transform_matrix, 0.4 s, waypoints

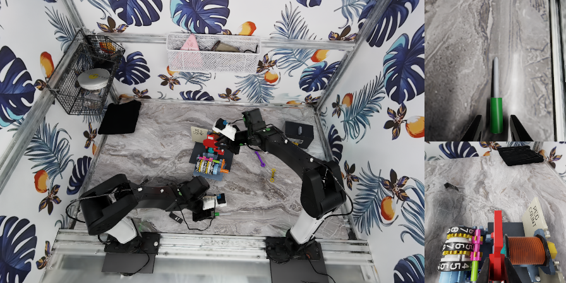R 358 -8 192, 17 80 -58, 98 -21 0, 15. L 124 7 20, -6 -60 -80, -98 -10 15, 29. Camera -144 17 936, 56 0 -83, 3 -100 2
right matrix: 0.118 0.978 0.174 0.358 0.565 -0.210 0.798 -0.008 0.817 0.004 -0.577 0.192; gripper: 0.015
left matrix: 0.171 -0.984 -0.059 0.124 -0.792 -0.102 -0.602 0.007 0.586 0.149 -0.796 0.020; gripper: 0.029

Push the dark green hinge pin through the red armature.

right matrix: 0.122 0.977 0.175 0.358 0.566 -0.213 0.797 -0.008 0.816 0.002 -0.579 0.192; gripper: 0.000
left matrix: 0.156 -0.987 -0.046 0.123 -0.800 -0.099 -0.591 0.005 0.579 0.129 -0.805 0.015
